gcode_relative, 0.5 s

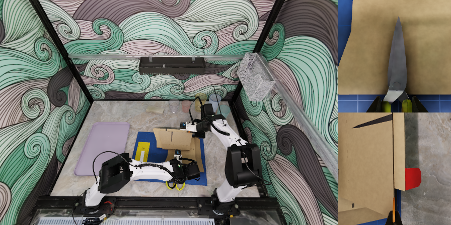R 364 -194 130, 32 40 -86, 95 -6 32, 2. L 171 -102 31, 47 -1 -88, -6 -100 -2, 34. Camera -127 -68 887, 65 1 -76, 1 -100 0

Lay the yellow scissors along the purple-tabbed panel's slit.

T1 G91 G1 X0.0 Y0.0 Z0.0 A0.0 B0.0 C0.0 S0.0
T2 G91 G1 X-0.3 Y0.2 Z-6.2 A0.0 B0.2 C0.0 S54.9
